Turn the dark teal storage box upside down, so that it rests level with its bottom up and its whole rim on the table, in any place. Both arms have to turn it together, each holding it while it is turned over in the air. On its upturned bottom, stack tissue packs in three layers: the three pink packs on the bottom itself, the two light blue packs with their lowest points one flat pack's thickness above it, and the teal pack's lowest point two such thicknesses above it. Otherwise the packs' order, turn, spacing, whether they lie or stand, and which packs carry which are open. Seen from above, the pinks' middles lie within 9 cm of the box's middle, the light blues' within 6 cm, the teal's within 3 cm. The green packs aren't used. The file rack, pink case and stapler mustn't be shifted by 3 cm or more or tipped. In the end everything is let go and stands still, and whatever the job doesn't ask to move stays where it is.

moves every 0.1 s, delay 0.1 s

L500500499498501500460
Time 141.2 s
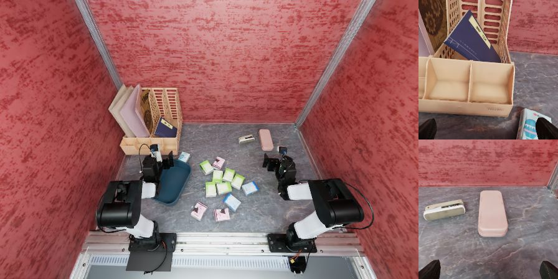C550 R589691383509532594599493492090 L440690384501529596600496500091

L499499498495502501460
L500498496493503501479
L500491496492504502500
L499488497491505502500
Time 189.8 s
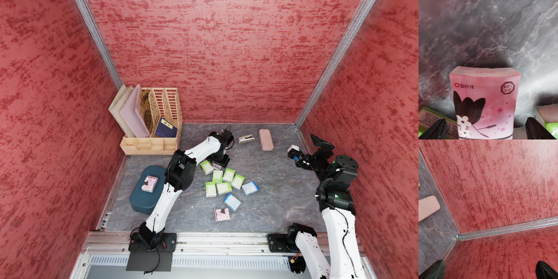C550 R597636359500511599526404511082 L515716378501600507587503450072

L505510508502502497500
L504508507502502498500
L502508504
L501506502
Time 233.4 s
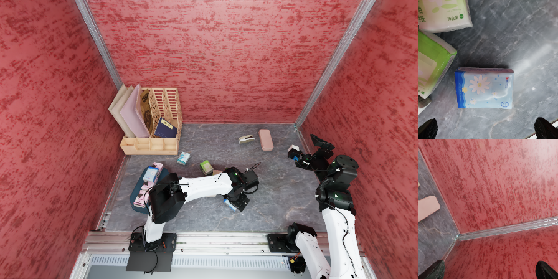C550 R597636359500511599526404511082 L530706322507599509572502431089

L501539504
L500530503
L499524502
L500515502
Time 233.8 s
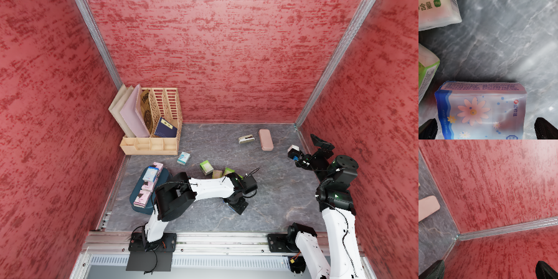C550 R597636359500511599526404511082 L530716322505599509571502430089

L499510502
L495509501
L493508499
L492507499
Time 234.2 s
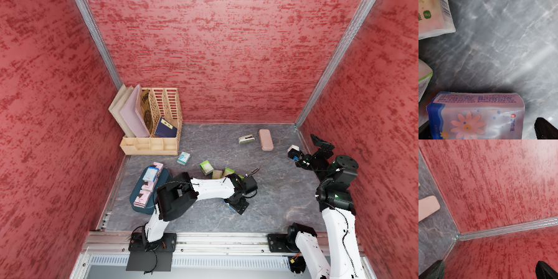C550 R597636359500511599526404511082 L532717323508599510571501430089

L492507499499501502495
L491507499499501502495
L492506499499501502491
L496503500499500501491
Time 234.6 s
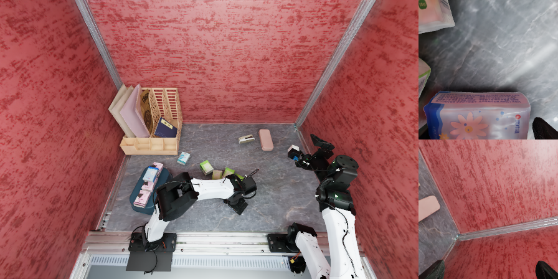C550 R597636359500511599526404511082 L531719323507599509571502429084

L500500501499500500491
L500500500499500500491
L501485500499500500491
L501471499499500500491
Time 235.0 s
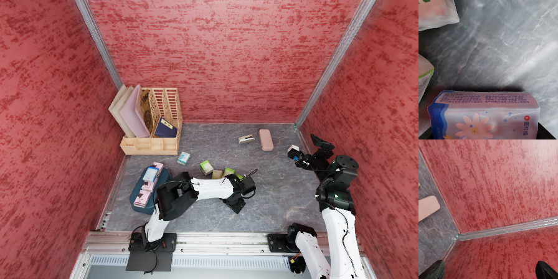C550 R597636359500511599526404511082 L530719323506599509571502429069

L492454503500499500491
L484441507500497499491
L470445512500496498491
L462454514500495498495
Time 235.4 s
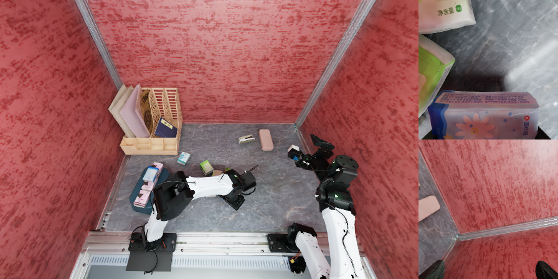C550 R597636359500511599526404511082 L526709326505600509572503431065

L458468514500495498495
L466482505499497500495
L467486503499497501506
L467483504499497499500
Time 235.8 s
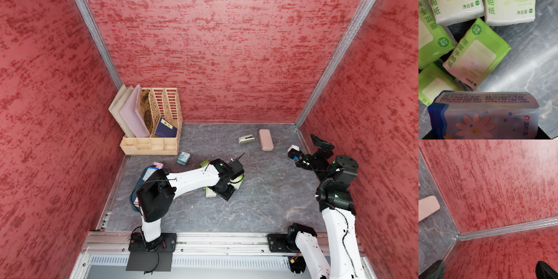C550 R597636359500511599526404511082 L515703332504599510577503436065

L460480507500496498500
L468480506500496498500
L469480505500497498500
L468482503500497498500
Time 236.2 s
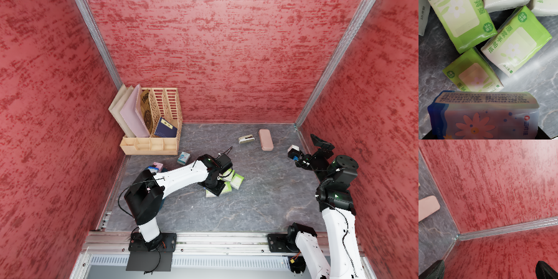C550 R597636359500511599526404511082 L505700335504599510580503441065

L460482502500497499500
L467483501500497499500
L468482500500497499500
L466484499500497499500
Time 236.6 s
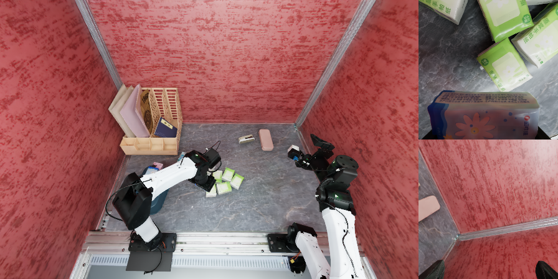C550 R597636359500511599526404511082 L494696338503599510583503445065

L459483499499496499500
L467484498500497499500
L468484496500498499500
L466485494500498499500
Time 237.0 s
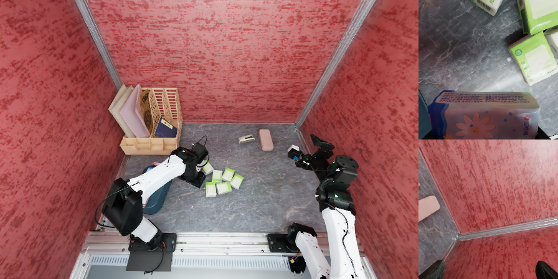C550 R597636359500511599526404511082 L483693341503599511587503450065

L459484493499497499500
L468485494
L469486492500498499500
L468487489499498499500
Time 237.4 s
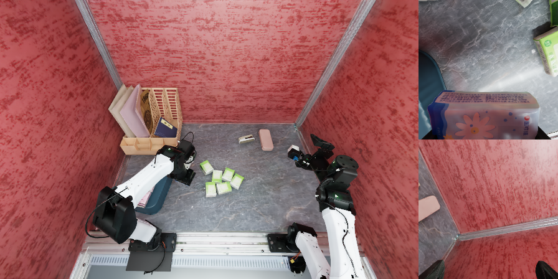C550 R597636359500511599526404511082 L471690342502599511589503455065

L461485488499497498500
L457483487500496498500
L459484485500498498500
L466486483499499499500
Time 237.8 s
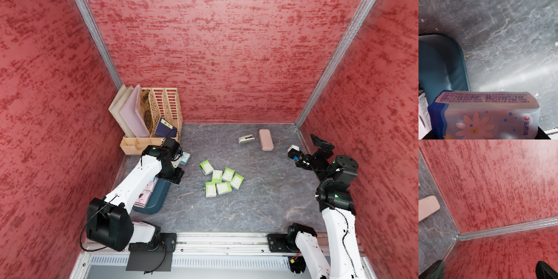C550 R597636359500511599526404511082 L457686341501599511593503462065

L468487482499500499500
L467487481499499498500
L472487482
L472488481500499498500
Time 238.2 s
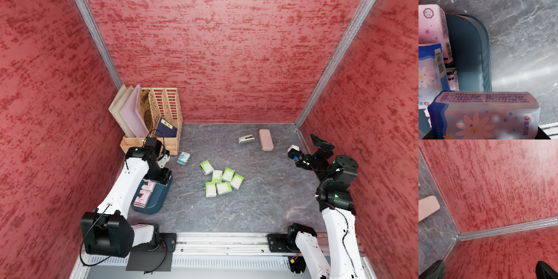C550 R597636359500511599526404511082 L444683338500599511595503468065

L472489481500500498500
L479490484
L479499484501501498500
L481507486502501497500
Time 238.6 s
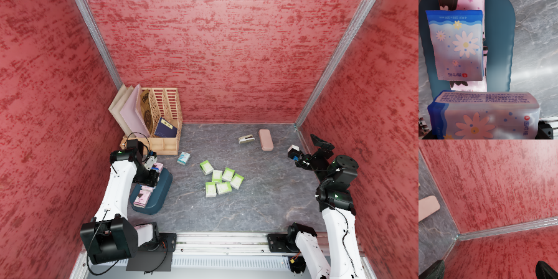C550 R597636359500511599526404511082 L432682334499600509596503472065

L485508488502501497500
L491511497503502498500
L498512506505504499500
L500514509505503499500
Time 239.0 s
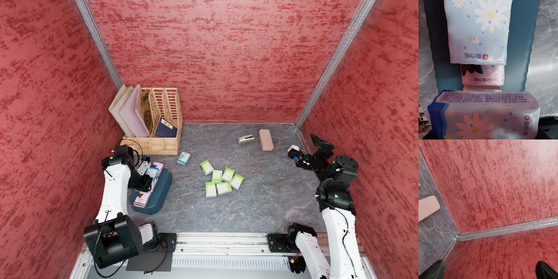C550 R597636359500511599526404511082 L427686330500600507597502474065

L499513510505502499500
L499510510505501498500
L499508509504501498500
L500507508503501498500
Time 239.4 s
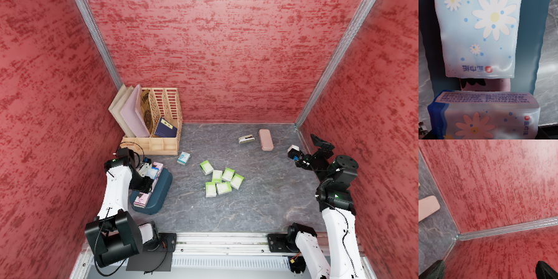C550 R597636359500511599526404511082 L426691331500600508596502473065

L501506507503501498500
L501506506503500498500
L501506505503500498500
L502504505503500498500
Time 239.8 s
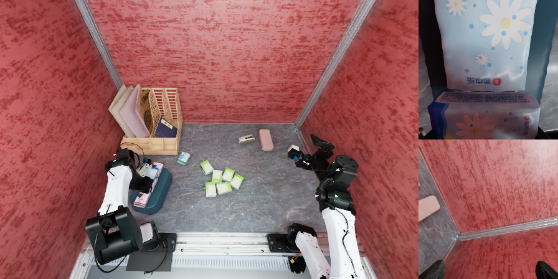C550 R597636359500511599526404511082 L425694333500600508596502472065

L503501504503500498500
L504499504503500498500
L504498503502500498500
L504498502502500498500
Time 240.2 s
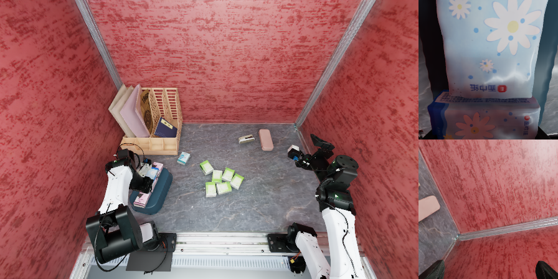C550 R597636359500511599526404511082 L424695333500600509596503472065

L504498502502500498500
L504499502
L503499501
L502499501
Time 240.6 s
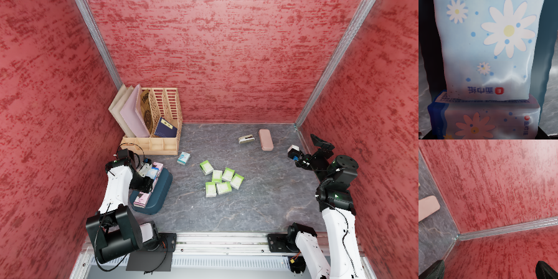C550 R597636359500511599526404511082 L425695334501599510596502472065

L502498500
L501498500
hold
hold
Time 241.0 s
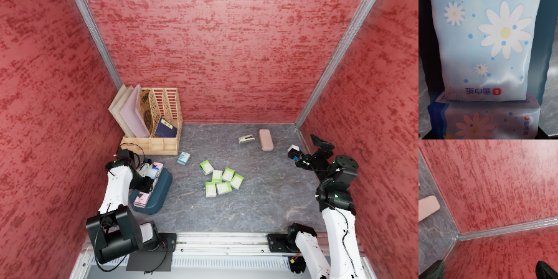C550 R597636359500511599526404511082 L425695334502599511596501472065

hold
hold
hold
L500500500500500500522
L500500500500500500522
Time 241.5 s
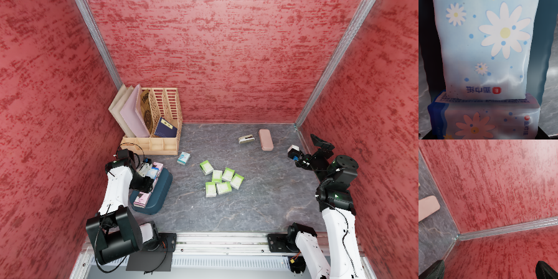C550 R597636359500511599526404511082 L425695334502599511596502472073

L500500500500500500513
hold
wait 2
L500487500
L500474500
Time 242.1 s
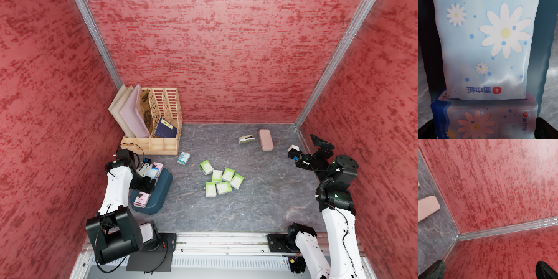C550 R597636359500511599526404511082 L425695334502599511596502472086

L504458506501501500495
L509448513502501499495
L518464521502502498491
L525485525500503497491
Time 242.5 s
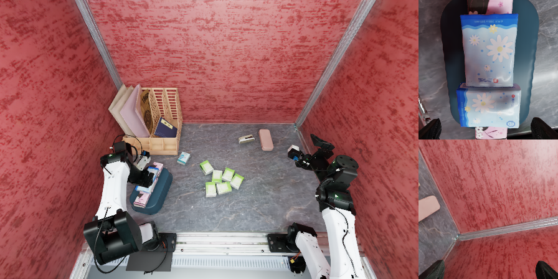C550 R597636359500511599526404511082 L426682338500599517596505471081

L528503528499503496494
L520504524500501497500
L518499532504500498500
L519496539507501498500
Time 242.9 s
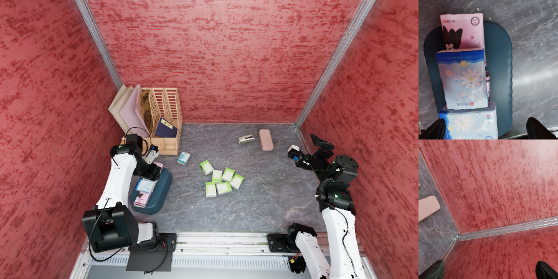C550 R597636359500511599526404511082 L435682344505599515594501467074

L524497546508502498500
L518499538507501498500
L518499538507501498500
L520498541508501498500
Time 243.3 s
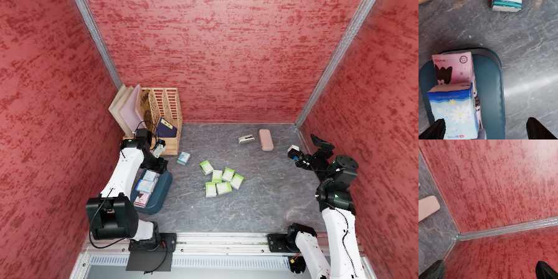C550 R597636359500511599526404511082 L442682354507598519593500464074

L525499547509503498500
L520499540508502499500
L519502539507501499500
L520504542508501498500
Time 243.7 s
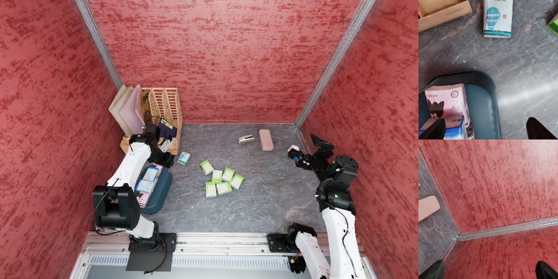C550 R597636359500511599526404511082 L448683363509597523592501461074

L524507547509503498500
L519506539508502499500
L518511538508502499500
L518515538508502499500
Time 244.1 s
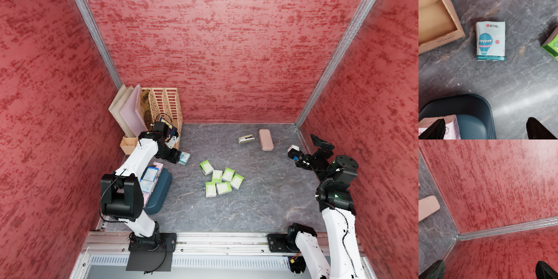C550 R597636359500511599526404511082 L454687372511596527591501459074

L519520539508502499500
L516518533507502499500
L511517526506501499500
L507518520505500499500
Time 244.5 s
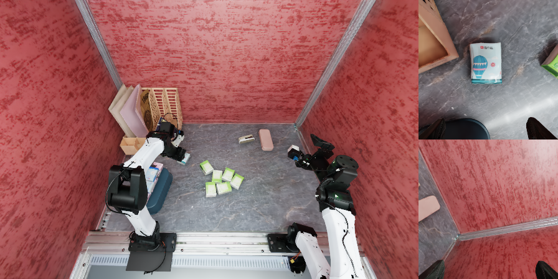C550 R597636359500511599526404511082 L459692379513594531590502457074

L505522515
L505523511
L505520510
L505516510
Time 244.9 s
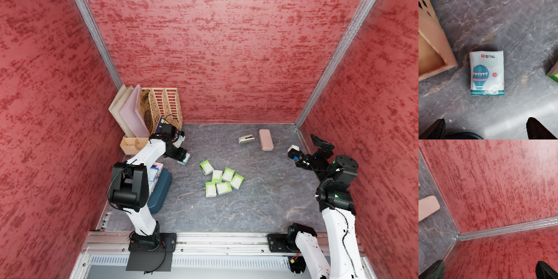C550 R597636359500511599526404511082 L460697382514593533590502457074

L505515510
L504516509
L504517508
L503516507
